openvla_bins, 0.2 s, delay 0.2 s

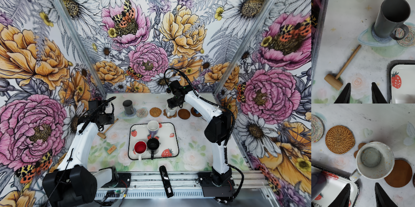R 122 15 815, -17 35 92, 90 -32 28, 40. L -305 102 717, -5 11 99, 100 -7 6, 32. Camera 794, 0 -65 -76

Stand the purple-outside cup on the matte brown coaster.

112 142 118 126 130 129 109 128 128 128 128 128 128 89
